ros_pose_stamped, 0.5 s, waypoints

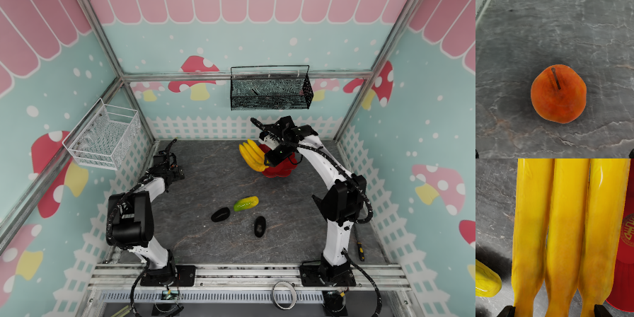R 422 -107 203, 26 34 -91, 69 -72 -7, 50. L 430 372 94, 67 19 -72, 26 -97 -1, 93. Camera -131 36 890, 63 0 -77, 0 -100 0
right_pose: {position: {x: 0.4224, y: -0.1073, z: 0.2026}, orientation: {x: -0.909, y: -0.356, z: -0.187, w: 0.112}}
right_gripper: {position: 0.0498}
left_pose: {position: {x: 0.4296, y: 0.3721, z: 0.0938}, orientation: {x: -0.919, y: -0.121, z: -0.371, w: 0.052}}
left_gripper: {position: 0.0930}

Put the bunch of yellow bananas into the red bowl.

right_pose: {position: {x: 0.4659, y: -0.1766, z: 0.2086}, orientation: {x: -0.960, y: -0.174, z: -0.215, w: 0.048}}
right_gripper: {position: 0.0090}
left_pose: {position: {x: 0.4294, y: 0.3721, z: 0.0937}, orientation: {x: -0.919, y: -0.121, z: -0.371, w: 0.052}}
